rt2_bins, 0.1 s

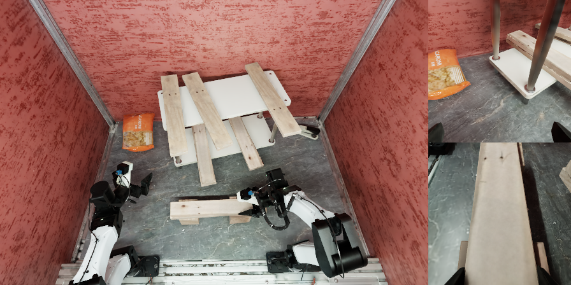R 199 -118 95, -1 83 -55, 100 1 1, 61. L 314 280 189, 89 -37 -27, -38 -93 1, 93. Camera -99 -18 1005, 56 0 -83, -3 -100 -2

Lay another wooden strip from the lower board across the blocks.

0 127 128 128 128 128 129 0 128 128 128 128 128 128 2
